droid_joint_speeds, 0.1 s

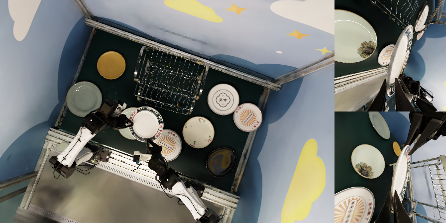R joints 65 63 41 -8 13 -56, 190 0 211, 57 66 -49, 63 3 78, 6. L joints -17 77 72 -64 39 -48, 242 122 233, 8 -67 -73, 37 -66 65, 16. Camera 292 -72 1457, 7 3 -100, 34 -94 0

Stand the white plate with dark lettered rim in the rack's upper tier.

[0.01, -0.03, 0.00, 0.02, 0.02, 0.00, 1.00, 0.01, 0.00, -0.02, 0.02, 0.00, -0.03, 0.56]
